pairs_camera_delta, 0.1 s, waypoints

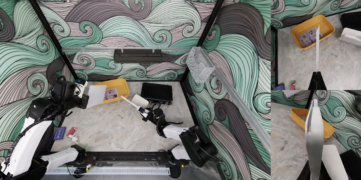R 31 143 833, -70 -38 61, 56 -82 13, 14. L -279 46 637, 15 -9 98, 96 23 -12, 1. Camera 888, 0 -64 -76

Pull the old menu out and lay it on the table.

R: position x=-22 y=+4 z=-42 rotation rx=-11.6 ry=-14.6 rz=-6.8 grip=-14 | L: position x=-69 y=+4 z=+30 rotation rx=+6.3 ry=-15.2 rz=+23.4 grip=-1
